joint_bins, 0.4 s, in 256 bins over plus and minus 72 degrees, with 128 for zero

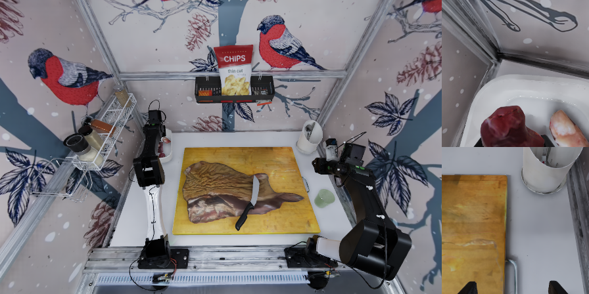R joints -22 73 59 -34 -14 -15, 344 -393 197, 70 0 -72, -1 -100 0, 53. L joints 10 151 145 -41 -17 3, 642 462 111, 59 42 -69, 33 -91 -27, 36. Camera -126 62 876, 65 0 -76, -1 -100 -1

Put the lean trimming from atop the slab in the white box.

128 128 128 128 128 128 160 128 130 121 135 128 128 153
